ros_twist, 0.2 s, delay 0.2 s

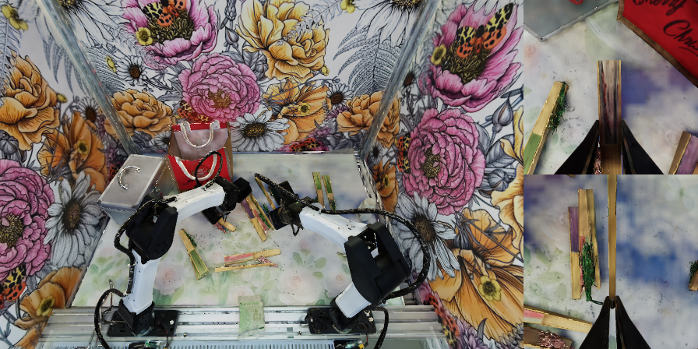R 327 -131 91, 45 15 -88, 42 -91 6, 7. L 359 134 69, 30 46 -83, 79 -61 -6, 27. Camera -134 -59 878, 65 -1 -76, -1 -100 0

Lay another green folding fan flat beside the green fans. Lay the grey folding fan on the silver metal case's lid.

right_twist: {linear: {x: 0.050, y: -0.077, z: 0.003}, angular: {x: -0.29, y: -0.09, z: -0.20}}
right_gripper: {position: 0.003}
left_twist: {linear: {x: -0.004, y: 0.076, z: 0.090}, angular: {x: -0.01, y: 0.01, z: 0.16}}
left_gripper: {position: 0.022}
